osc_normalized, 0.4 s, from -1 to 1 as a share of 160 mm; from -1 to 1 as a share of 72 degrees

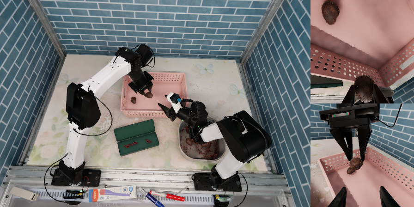R 325 -63 144, 62 78 -10, 78 -60 16, 48. L 368 17 148, 0 -32 -95, 64 -73 25, 27. Camera -143 -18 877, 53 -1 -85, 3 -100 2

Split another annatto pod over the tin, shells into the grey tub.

[-0.014, 0.055, -0.035, -0.005, 0.003, 0.013, -0.05, -0.025, -0.019, 0.029, 0.005, 0.013, 0.047, 0.52]
